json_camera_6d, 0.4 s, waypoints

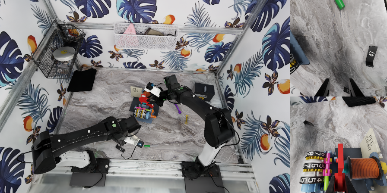R 24 17 908, -78 20 60, 24 -78 58, 15. L -105 212 836, 7 30 95, -49 84 -23, 29. Camera 936, 2 -56 -83
{"right": {"position": [0.024, 0.017, 0.908], "rotation": [-0.578, -0.594, -0.560, 0.244, -0.780, 0.576], "gripper": 0.015}, "left": {"position": [-0.105, 0.212, 0.836], "rotation": [0.871, 0.446, -0.206, -0.486, 0.844, -0.225], "gripper": 0.029}}

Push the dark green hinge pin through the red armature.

{"right": {"position": [0.024, 0.006, 0.899], "rotation": [-0.545, -0.581, -0.605, 0.243, -0.800, 0.549], "gripper": 0.000}, "left": {"position": [-0.072, 0.233, 0.849], "rotation": [0.928, 0.143, -0.344, -0.274, 0.889, -0.367], "gripper": 0.029}}
